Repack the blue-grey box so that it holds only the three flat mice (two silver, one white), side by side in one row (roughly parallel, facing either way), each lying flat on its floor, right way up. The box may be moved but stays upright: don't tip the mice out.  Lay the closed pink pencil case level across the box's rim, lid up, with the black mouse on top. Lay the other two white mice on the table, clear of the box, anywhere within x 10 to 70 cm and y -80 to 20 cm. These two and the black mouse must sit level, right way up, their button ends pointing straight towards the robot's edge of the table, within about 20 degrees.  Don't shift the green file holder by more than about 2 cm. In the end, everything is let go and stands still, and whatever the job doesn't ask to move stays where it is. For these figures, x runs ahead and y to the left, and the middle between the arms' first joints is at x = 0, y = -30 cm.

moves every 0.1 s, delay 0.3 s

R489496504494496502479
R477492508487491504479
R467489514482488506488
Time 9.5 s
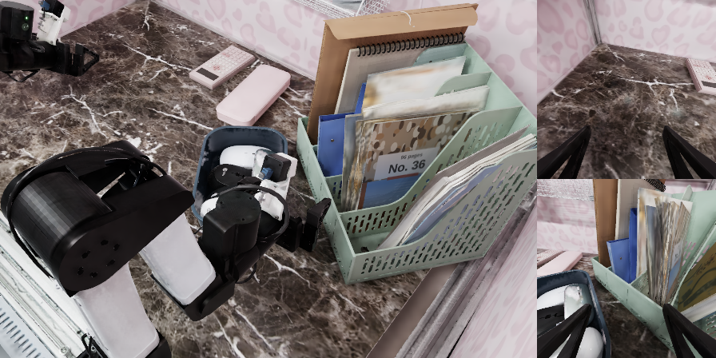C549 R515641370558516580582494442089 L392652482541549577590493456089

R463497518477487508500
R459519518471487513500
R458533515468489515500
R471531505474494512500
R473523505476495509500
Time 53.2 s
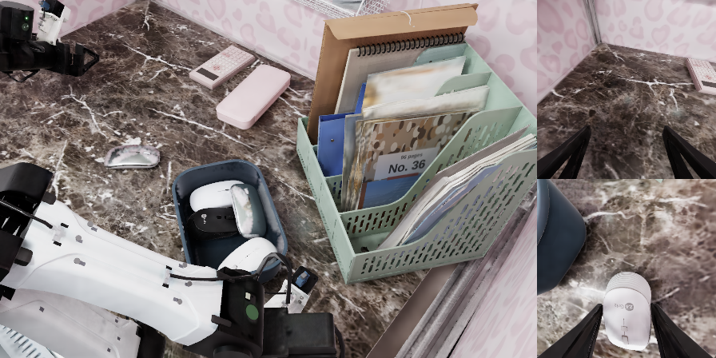C549 R502666316514591540580513441059 L392652482541549577590493456089

hold
hold
R501497500500500499514
R501495500500500499511
R502476501500500500508
R501457502
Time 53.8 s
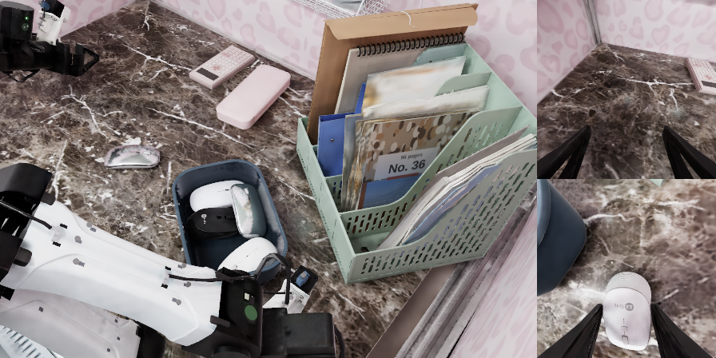C549 R502666316515591540580513441060 L392652482541549577590493456089

R496446518494504499500
R487446534487508499500
R477465541484511502500
R479481532482518504500
R488491521481524503500
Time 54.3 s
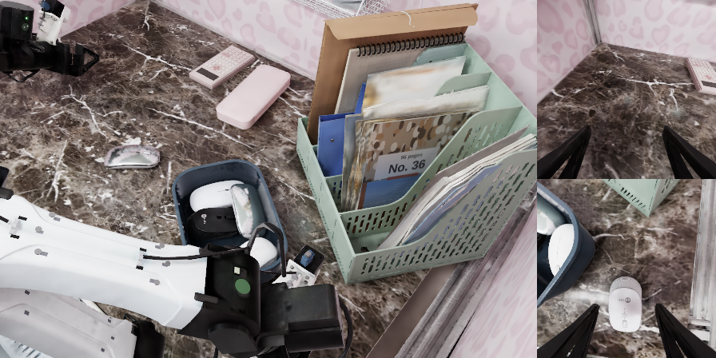C549 R504654320520590538582506443070 L392652482541549577590493456089

R493493522481524500500
R496491526482522496500
R498490526483520494500
R503491515488517494500
R504494511490515494500
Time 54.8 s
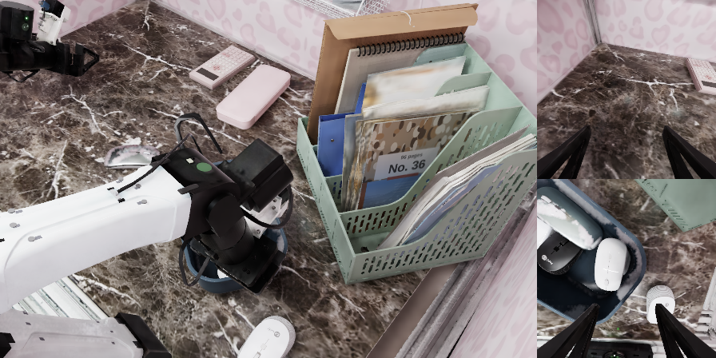C549 R493648339516597518580498440070 L392652482541549577590493456089

R504497509491513494500
R501499513491509494500
R501499513493507495500
R503497510494506495500
R505495508495505495500
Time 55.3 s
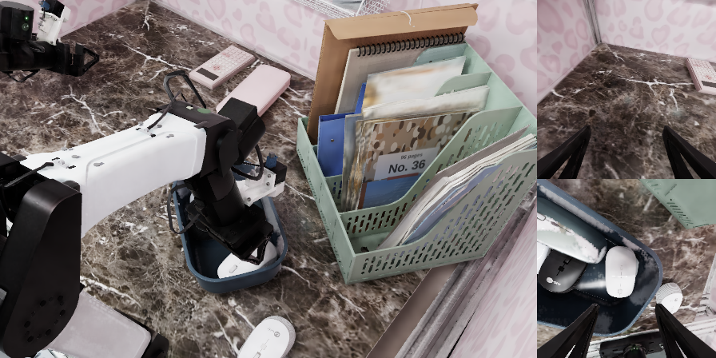C549 R490649347519598500571486431070 L392652482541549577590493456089

R504495508495504495500
R503495507495503495500
R503495507495502496500
R503496506495502496500
R504495504496502496500
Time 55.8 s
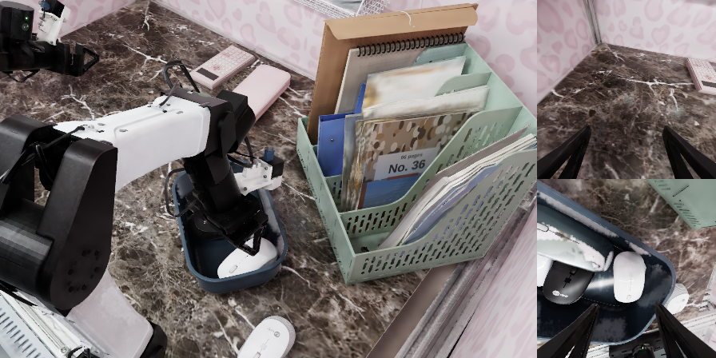C549 R489651352520598494567481429070 L392652482541549577590493456089

R504494501497501496500
R505493500497501496500
R505492500497501496500
R505492500498500496500
R505492500498500496500
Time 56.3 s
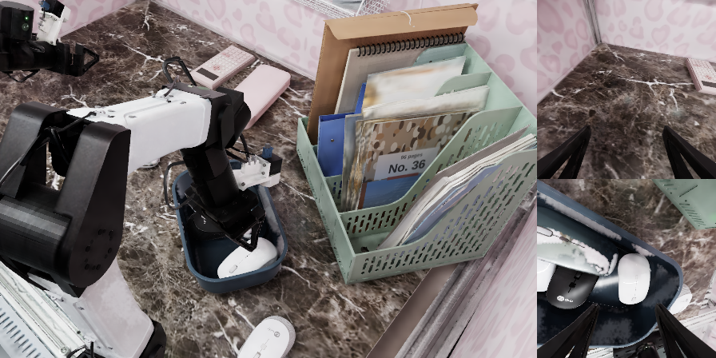C549 R488652354521597491566479428070 L392652482541549577590493456089

R504494499498500497500
R503496498
R502499499
R500500499
hold
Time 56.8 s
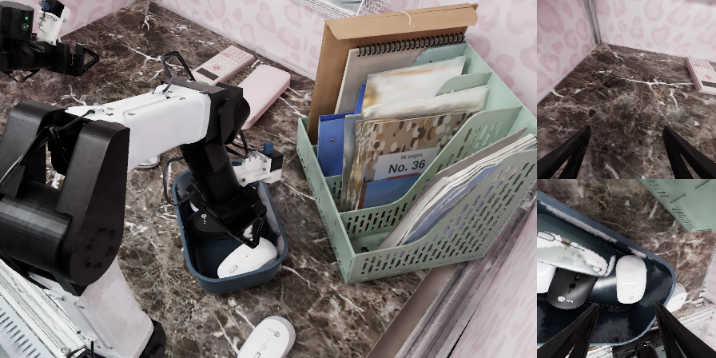C549 R489650354523597490565477428070 L392652482541549577590493456089

hold
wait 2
R505511499500497500500
R508520497499495500500
R508523496499494501500
R508525494498495501500
